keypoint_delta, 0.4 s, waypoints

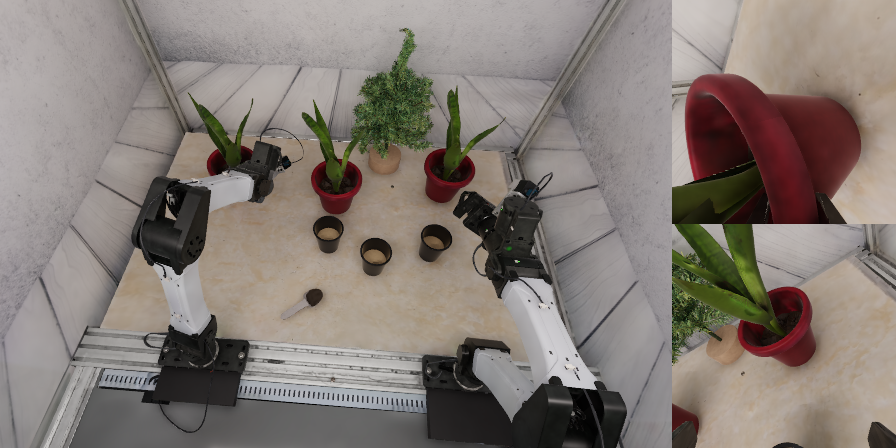R 344 657 477, 9 43 90, 84 45 -30, 96. L -243 773 659, -40 63 66, 41 77 -49, 22. Camera 881, 1 84 55, 100 -1 0

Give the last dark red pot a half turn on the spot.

R500500500504502498497497500 L547503535432484454437505428
